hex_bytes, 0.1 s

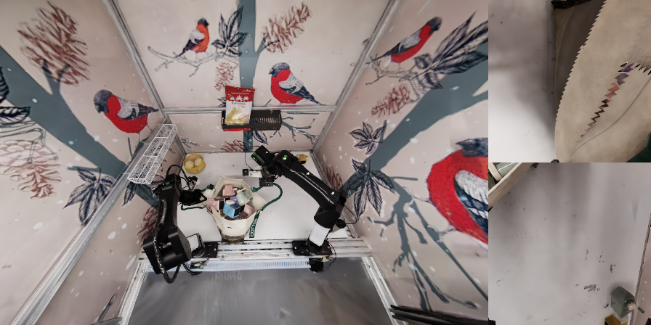R 97 600 424, -10 89 45, -4 -45 89, 90. L -227 710 336, 53 81 26, 84 -54 -3, 10. Camera 884, 0 76 65, 100 0 0

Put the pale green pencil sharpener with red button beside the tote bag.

8957967E583A80772C000800800800800800800F21
